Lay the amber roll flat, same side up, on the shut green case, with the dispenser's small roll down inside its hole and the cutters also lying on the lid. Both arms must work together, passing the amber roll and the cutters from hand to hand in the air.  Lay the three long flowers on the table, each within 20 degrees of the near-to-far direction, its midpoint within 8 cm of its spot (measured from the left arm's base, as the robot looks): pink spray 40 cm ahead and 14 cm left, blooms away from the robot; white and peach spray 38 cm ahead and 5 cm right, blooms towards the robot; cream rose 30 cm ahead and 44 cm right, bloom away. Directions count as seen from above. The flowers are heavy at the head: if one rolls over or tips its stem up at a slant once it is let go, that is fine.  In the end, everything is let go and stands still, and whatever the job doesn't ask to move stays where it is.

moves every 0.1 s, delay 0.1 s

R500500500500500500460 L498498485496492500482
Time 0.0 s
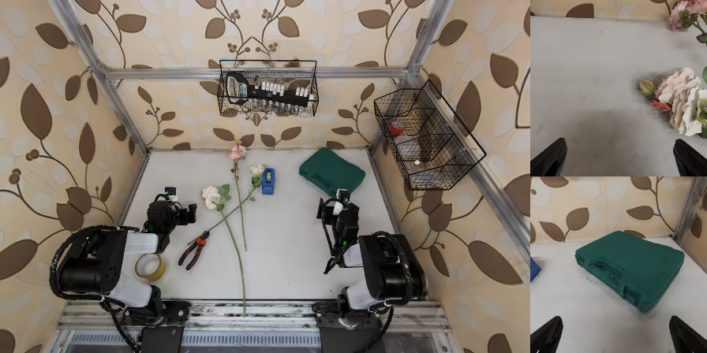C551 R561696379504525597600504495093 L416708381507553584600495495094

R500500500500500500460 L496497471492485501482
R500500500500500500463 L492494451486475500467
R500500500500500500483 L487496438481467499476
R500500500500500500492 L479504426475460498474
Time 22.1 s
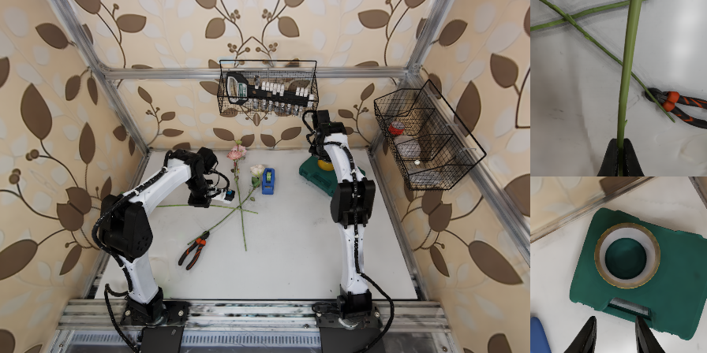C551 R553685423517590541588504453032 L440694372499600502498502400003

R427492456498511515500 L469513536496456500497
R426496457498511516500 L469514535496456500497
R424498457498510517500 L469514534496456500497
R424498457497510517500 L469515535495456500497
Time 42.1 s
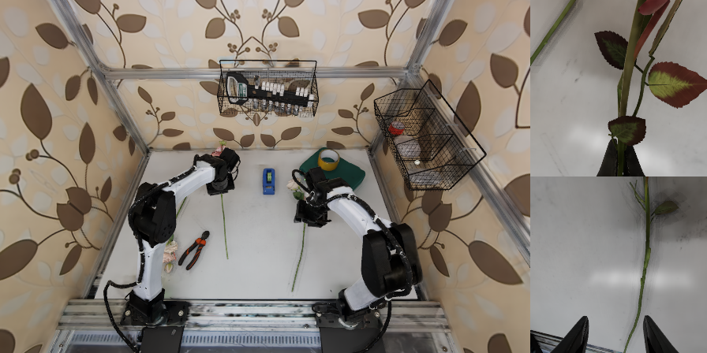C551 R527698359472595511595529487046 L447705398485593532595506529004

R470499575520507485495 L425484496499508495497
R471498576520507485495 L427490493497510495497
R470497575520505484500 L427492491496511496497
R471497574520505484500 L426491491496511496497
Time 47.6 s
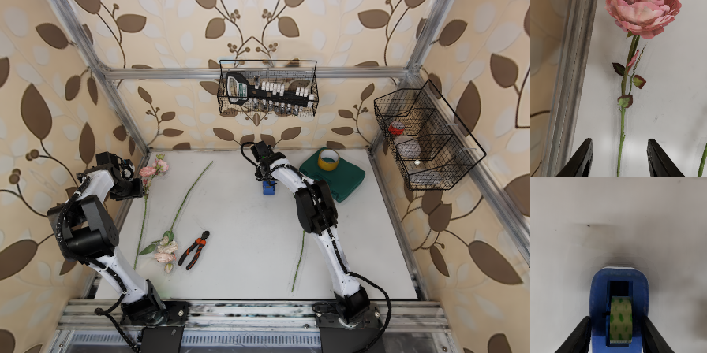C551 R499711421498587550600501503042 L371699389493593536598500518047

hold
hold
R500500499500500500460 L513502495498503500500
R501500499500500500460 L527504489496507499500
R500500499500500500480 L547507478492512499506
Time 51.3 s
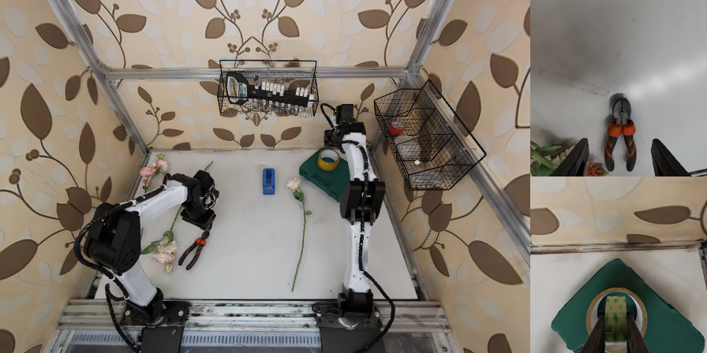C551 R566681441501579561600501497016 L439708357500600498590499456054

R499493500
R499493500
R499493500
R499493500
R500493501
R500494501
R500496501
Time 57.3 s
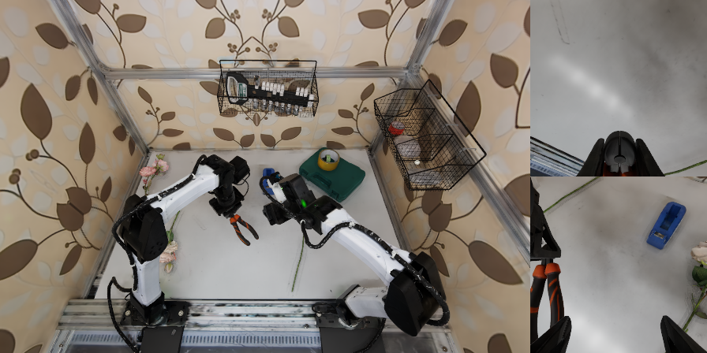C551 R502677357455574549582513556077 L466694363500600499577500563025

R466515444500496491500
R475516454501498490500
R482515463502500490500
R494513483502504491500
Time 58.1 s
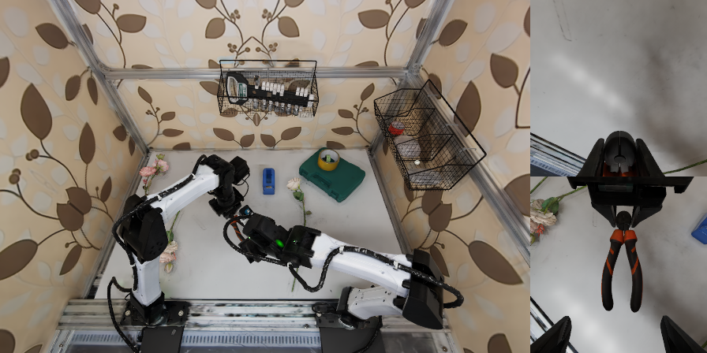C551 R486678333455576547574503567077 L466694362500600498577501564025

R501509504499504496500
R501507503499503497500
R501502502
R500498501
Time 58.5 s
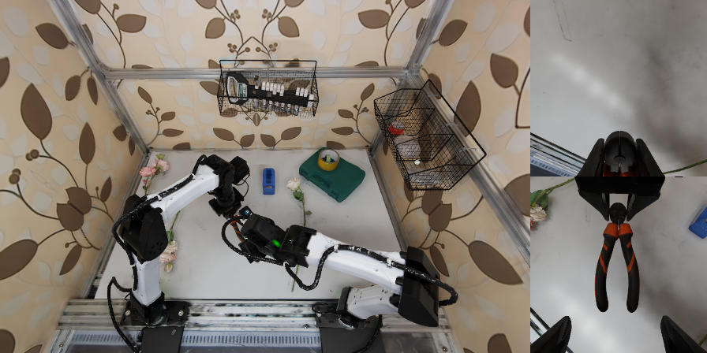C551 R487681334459578548576501565077 L466694362500600498577501564025

R499498500
hold
hold
hold
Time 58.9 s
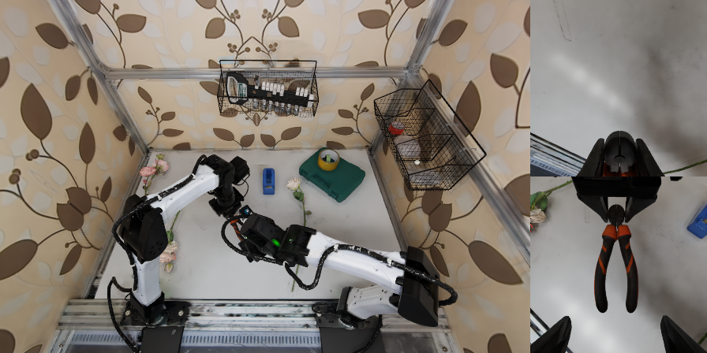C551 R487680334459578548577501564077 L466694362500600498577501564025

R490510511
R481519522
R476527527
R475528525501497502500
R477517517502496504500
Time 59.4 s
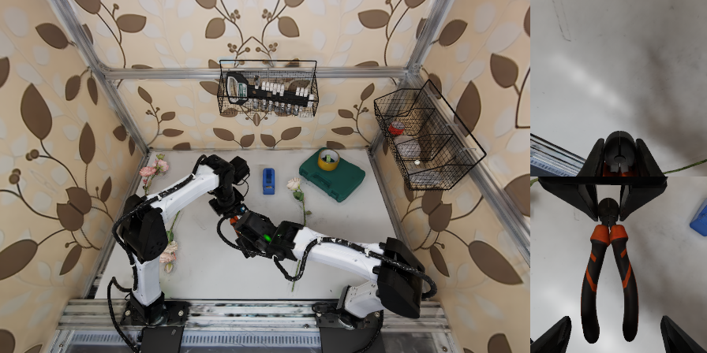C551 R484688340464580548579499562077 L466694362500600498577501564025

R480512512502496505500
R486506506501496504500
R491504503500496503500
R495502500500497502500
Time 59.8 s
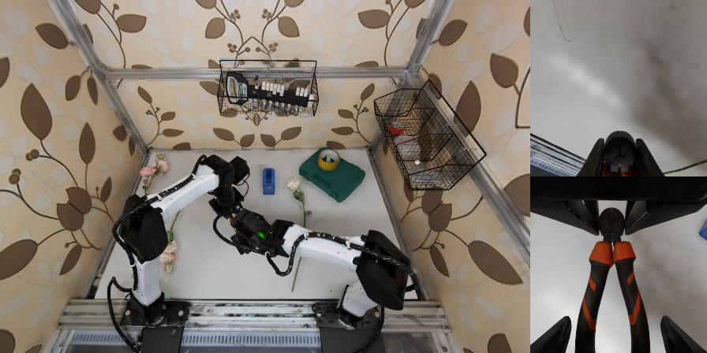C551 R479692344462579548578499563077 L466694362500600498577501564025

R496502499500497502500
R497503499500497501500
R497503498500497501500
R499504498
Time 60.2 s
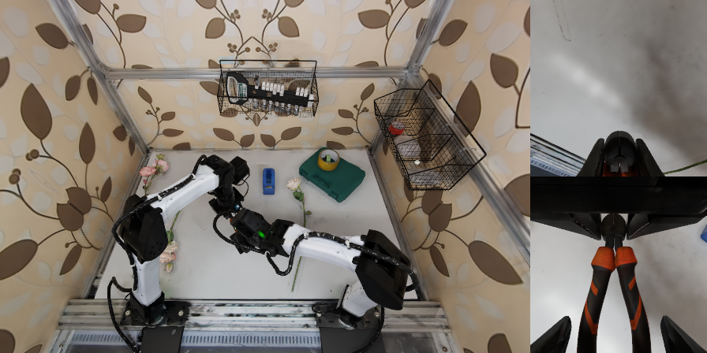C551 R478691345460578548577500563077 L466694362500600498577501564025

R500505498
R502505498
R501503499
R501502500
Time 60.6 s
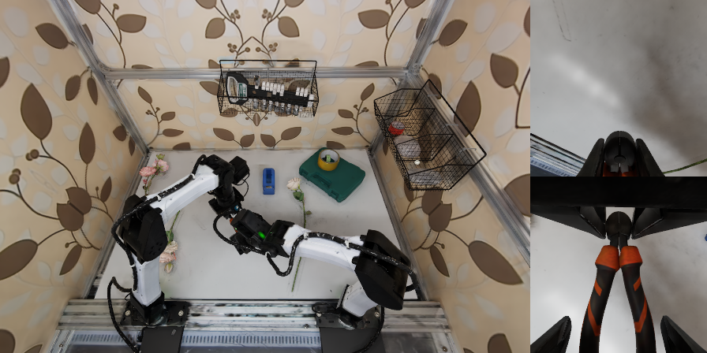C551 R478692344459578548576501565077 L466693362500600498577501564025

hold
hold
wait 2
R501501500500500500460
R501501500500500500460
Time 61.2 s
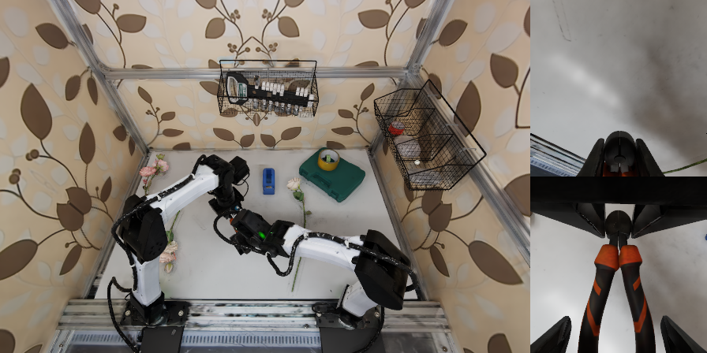C551 R478692344459578547576501565068 L466693362500600498577501564025

R500500500500500500460
R500500500499500500460
R500500500499500500460
R500500500499500500460
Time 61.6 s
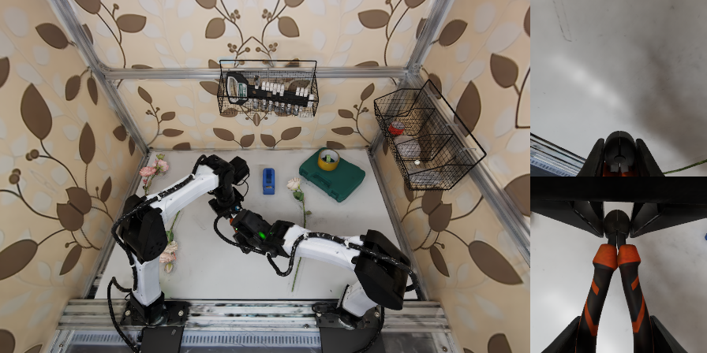C551 R478693345459578548576501565056 L466694362500600498577501563025

L501500500500500500523
L501500500500500500523
L500500501500500500520
R498495501
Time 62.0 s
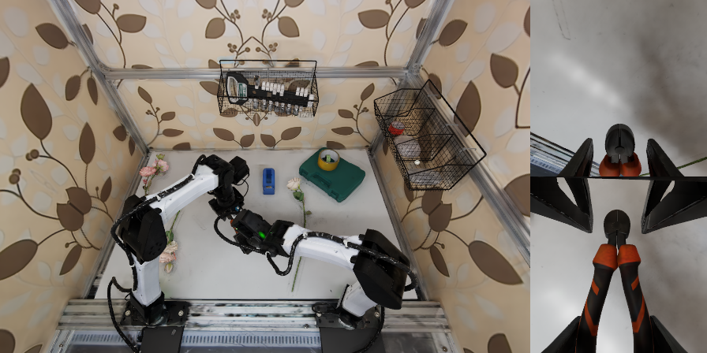C551 R479694344460579546576501565056 L466693361501600498577500563046

R496492502502501502490 L500502501
R496492502503501502490 L500502501
R496492502503500502490 L495493507
R497492503503501502490 L490484513
R497492503503501502490 L482471525501504502500
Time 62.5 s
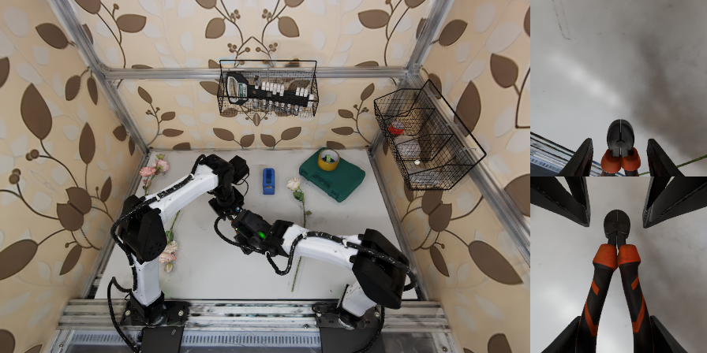C551 R479695344461580545576501565056 L466691362502600499577499563046

R497492503502501502490 L473466533502507505500
R510492512502504503490 L471482539506520511493
R523492520502508503490 L472500539511532517493
R543493533502514502490 L477513534512536518495
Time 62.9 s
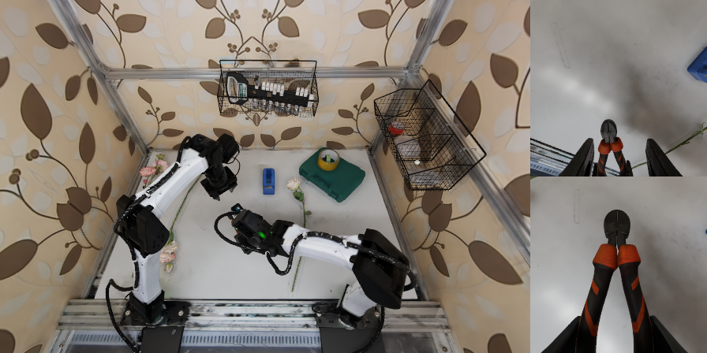C551 R480694345461579547577500564056 L461678374503600510582492556043

R560497540501518501490 L483515535514535516500
R568502542500520500490 L488512529510524511500
R570505542499519499490 L492505521508515507500
R568504540499518499490 L496498515506508503500
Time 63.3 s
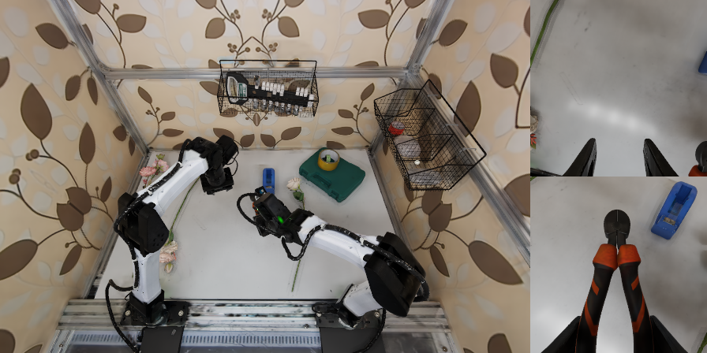C551 R498691360471577557590501544056 L457682380495598518596500529040

R566504539498517499490 L496499511505504502500
R564504538498516500490 L496500508503502502500
R562503539499516500490 L495500507503501502500
R561503542499516501490 L496500505
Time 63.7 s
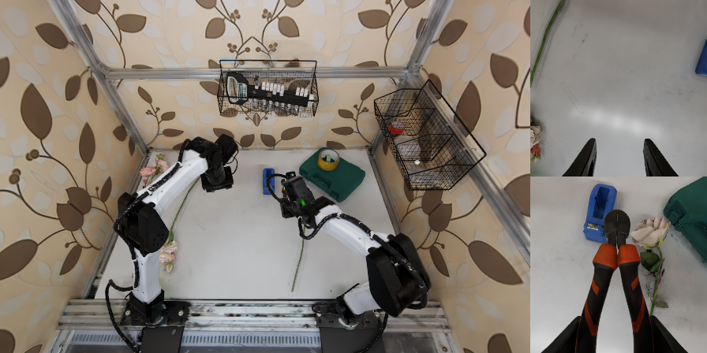C551 R522691375487577562598500520056 L457682382494598521597500524040

R559501546499516501490 L497500503
R558500548500516502490
R558499548500516501490
R559500547500516501490
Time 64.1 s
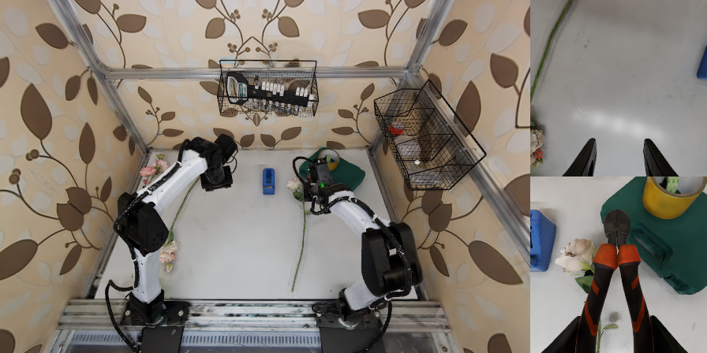C551 R545692389502578563600500497056 L456682383493597523597501524040

R560501547500516501490
R562504546500517501490
R563507545499518501490
R551524535498515501490
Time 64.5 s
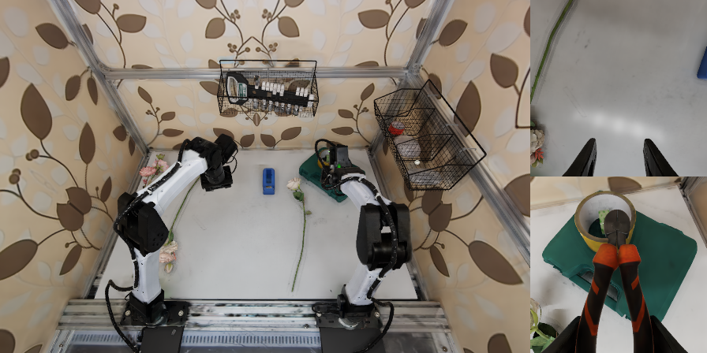C551 R566690406515576563597501476056 L456682383493597523597501524040

R540539525497512501490
R521549510497507501490
R508548505498503501490
R501536503
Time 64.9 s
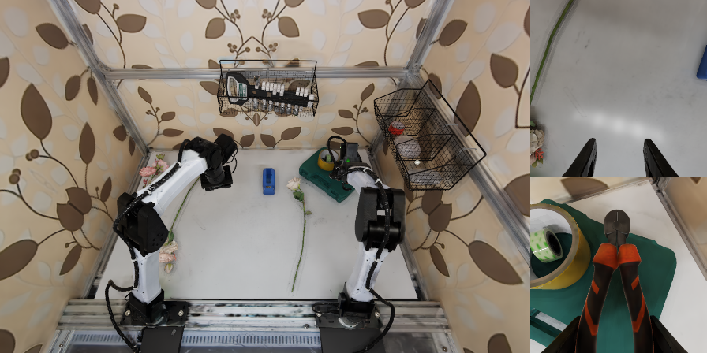C551 R579701414523578558593500464056 L456682383493597523597501524040

R500529501
R500521501
R500516500
R500513499
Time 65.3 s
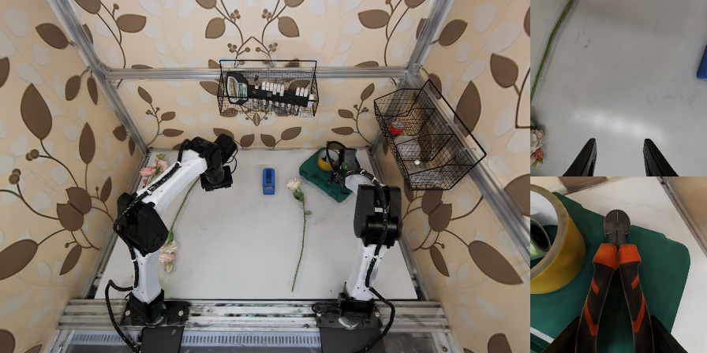C551 R579706415523577560593500464056 L456682383493597523597501524040

R500514497
R500515496497500501490
R500514495497500501490
R500510496
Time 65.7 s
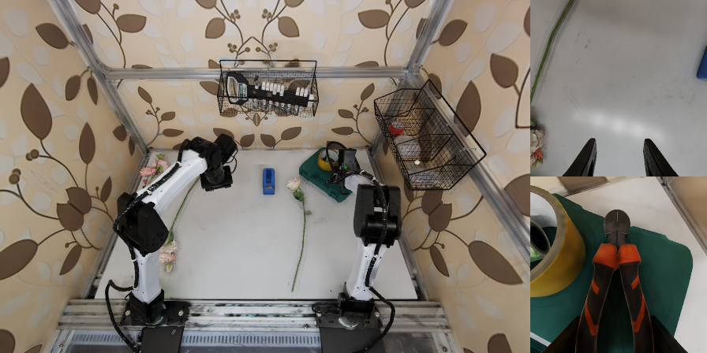C551 R579707415523576560593500464056 L456682383493597523597501524040

R500505498
hold
hold
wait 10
R499501499499500501518
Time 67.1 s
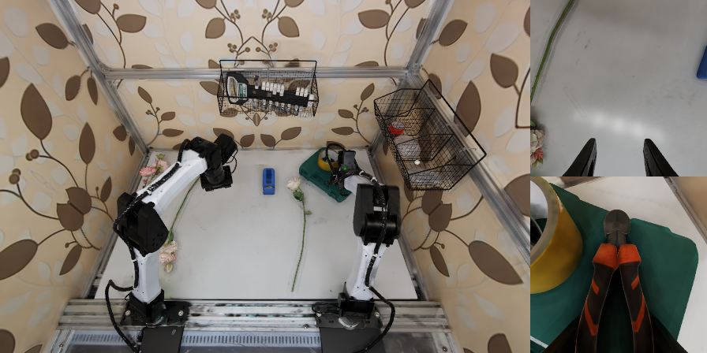C551 R579709414523577559593500464056 L456682383493597523597501524040

R499501499499500500518
R500501499499500500516
hold
R501501498
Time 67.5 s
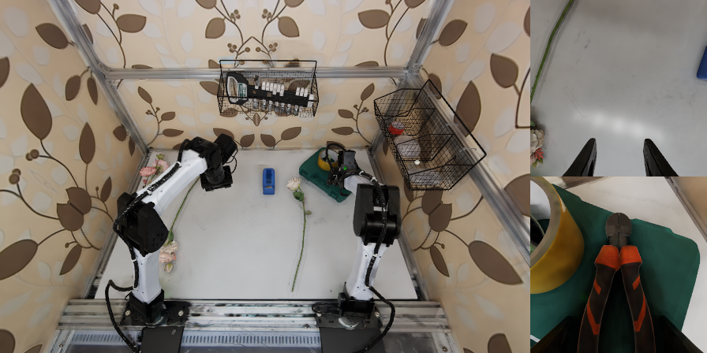C551 R578709415522577560593501464072 L456682383493597523597501524040

hold
R500492498
R501482498
R501468499
R501454500
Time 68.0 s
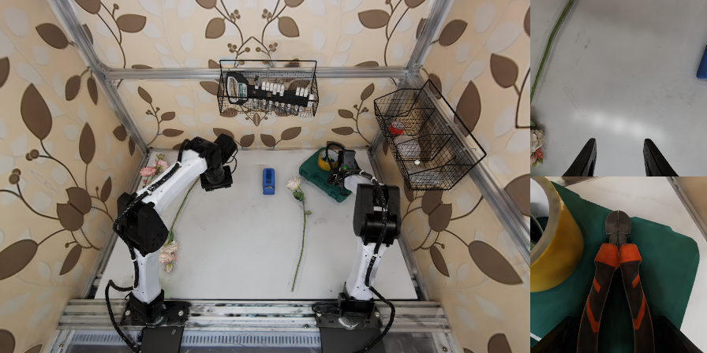C551 R578708414522578558593500464072 L456682383493597523597501524040

R500447499
R500444497
R500457495
R501472494
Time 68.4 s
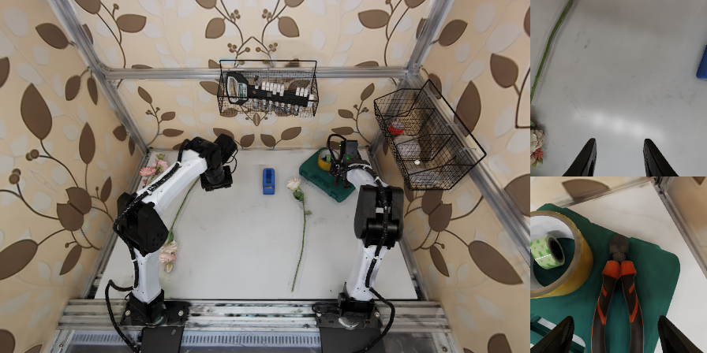C551 R579697416522578559593501464072 L456682383493597523597501524040

R501484493
R501487495
R500485497
R500484499
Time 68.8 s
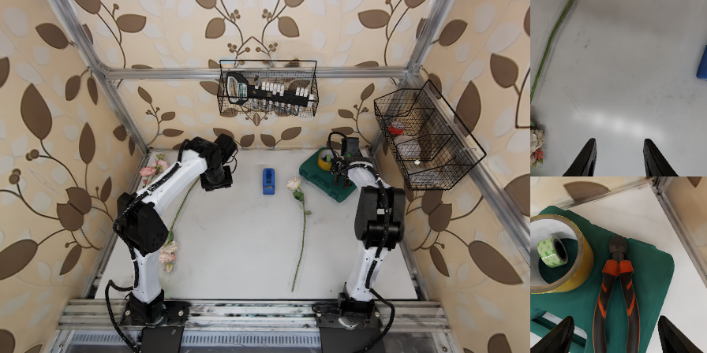C551 R578696415522579557593500464072 L456682383493597523597501524040

R501484500503501500500
R501484501504501500500
R501489501
R500496501
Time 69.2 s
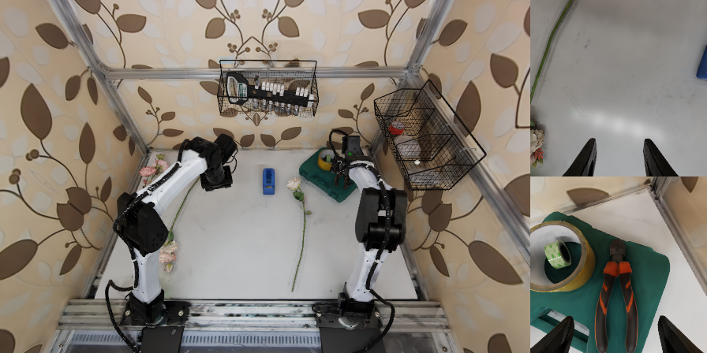C551 R578692414522578559593501464072 L456682383493597523597501524040

R500502501
R501503500
R501504500
R501503501
R500503501
R500503501
R500503501
R500503500
R501503500
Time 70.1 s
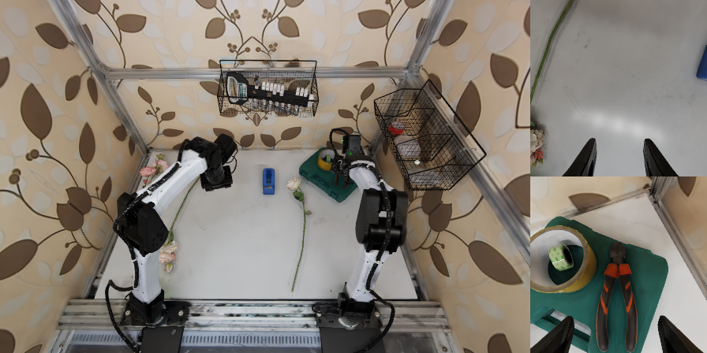C551 R579691414522577559593501463072 L456682383493597523597501524040

R501504500
R500504499
R500504499
R500504499
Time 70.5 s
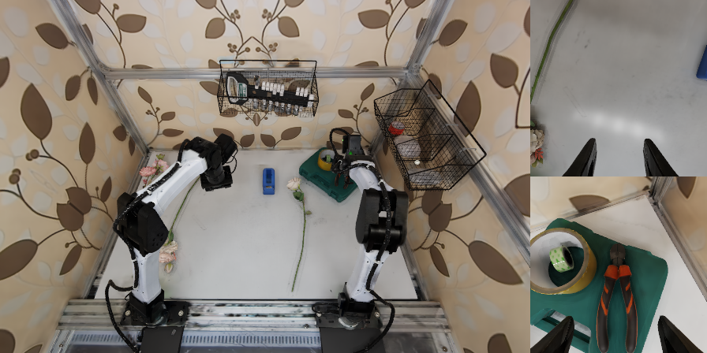C551 R579691415523577560593501463072 L456682383493597523597501524040

R500505499
R500504499
R500504499
R500504499
R499504499
R500504499
R500503499
R500502499
hold
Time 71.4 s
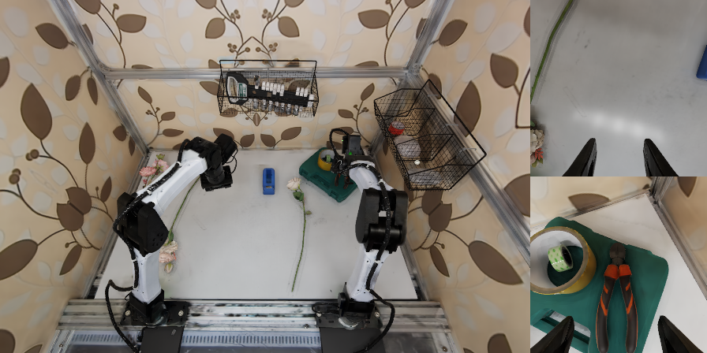C551 R579691415523577559593501463072 L456682383493597523597501524040

hold
hold
hold
hold
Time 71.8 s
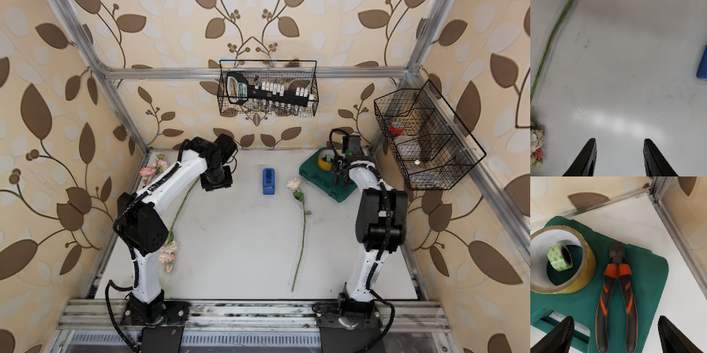C551 R579692415523577559593501463072 L456682383493597523597501524040

done
